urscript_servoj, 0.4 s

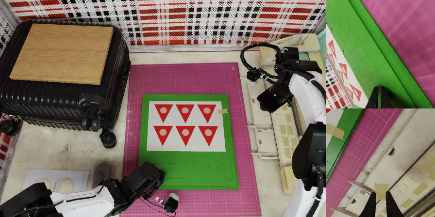R joints -4 121 103 -66 -4 -42, 437 -325 94, 11 6 -99, 60 -80 1, 17. L joints -54 92 28 15 -6 84, 220 28 22, 47 -47 -75, -52 54 -66, 3. Camera 9 -13 902, 46 4 -89, 1 -100 -4
servoj([-0.0690, 2.1165, 1.8016, -1.1469, -0.0782, -0.7333]) # right
rq_move(207) # right
servoj([-0.9374, 1.5981, 0.4882, 0.2604, -0.1089, 1.4644]) # left
rq_move(247) # left

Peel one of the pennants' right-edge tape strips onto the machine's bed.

servoj([-0.1894, 2.2757, 1.9466, -1.1132, -0.0283, -0.2103]) # right
rq_move(248) # right
servoj([-0.9395, 1.5998, 0.4904, 0.2351, -0.1088, 1.4597]) # left
